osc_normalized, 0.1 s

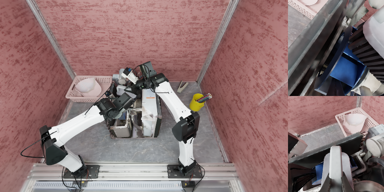R 381 37 315, 17 83 -54, 94 -30 -17, 15. L 306 81 232, 65 10 -75, 46 -84 28, 0. Camera -121 -68 885, 62 0 -79, 0 -100 0

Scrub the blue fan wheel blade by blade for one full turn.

[0.015, 0.035, -0.002, 0.000, 0.000, 0.000, 1.00, -0.003, 0.000, 0.000, 0.000, 0.000, 0.000, 1.00]
